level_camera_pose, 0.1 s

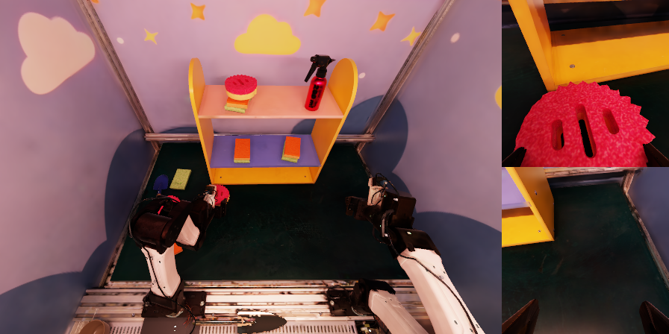R 406 623 345, 11 62 78, 99 0 -14, 97. L -150 776 446, 21 38 90, 97 0 -23, 84. Camera 799, 1 78 63, 100 -1 0
R601656336511562578599500486097 L462694361521538590597500477084

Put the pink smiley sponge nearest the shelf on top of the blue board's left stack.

L463690361521538590597500477043
